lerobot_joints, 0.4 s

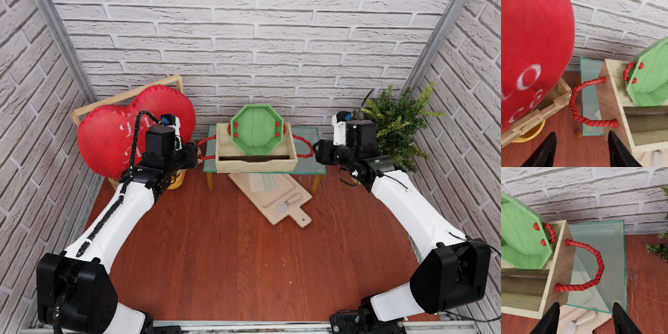R joints 10 83 75 -25 -4 13, 440 -223 266, 81 19 -56, 8 -97 -23, 49. L joints -15 85 74 -18 0 -16, 447 186 268, 84 -22 -50, -11 -96 24, 49. Camera -129 61 883, 63 -7 -77, -7 -100 4
{"right_j1.pos": 9.5, "right_j2.pos": 83.3, "right_j3.pos": 75.2, "right_j4.pos": -24.8, "right_j5.pos": -3.7, "right_j6.pos": 13.1, "right_grip.pos": 53, "left_j1.pos": -14.8, "left_j2.pos": 85.2, "left_j3.pos": 73.7, "left_j4.pos": -17.7, "left_j5.pos": -0.1, "left_j6.pos": -15.7, "left_grip.pos": 52}

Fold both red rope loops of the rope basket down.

{"right_j1.pos": 9.5, "right_j2.pos": 78.2, "right_j3.pos": 72.4, "right_j4.pos": -30.1, "right_j5.pos": -3.7, "right_j6.pos": 13.0, "right_grip.pos": 100, "left_j1.pos": -15.0, "left_j2.pos": 80.1, "left_j3.pos": 71.1, "left_j4.pos": -23.6, "left_j5.pos": -0.5, "left_j6.pos": -15.6, "left_grip.pos": 100}
